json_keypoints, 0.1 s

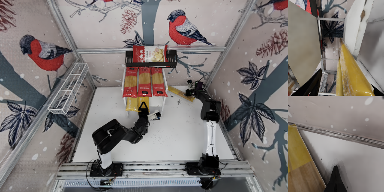R 664 -363 13, 72 19 -67, 26 -97 0, 0. L 369 63 194, 100 -3 4, 4 -4 -100, 70. Camera -118 58 900, 64 0 -77, -1 -100 -1
{"right": {"points": [578.3, -385.8, 94.0, 661.8, -353.4, 13.4, 666.9, -372.7, 13.5]}, "left": {"points": [249.3, 67.5, 189.6, 370.9, 61.6, 149.5, 367.4, 65.3, 239.4]}}

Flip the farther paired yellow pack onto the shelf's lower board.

{"right": {"points": [555.4, -371.0, 91.8, 633.7, -339.0, 6.0, 638.8, -358.3, 5.9]}, "left": {"points": [246.2, 70.8, 177.4, 365.6, 67.2, 130.3, 366.7, 66.0, 221.6]}}
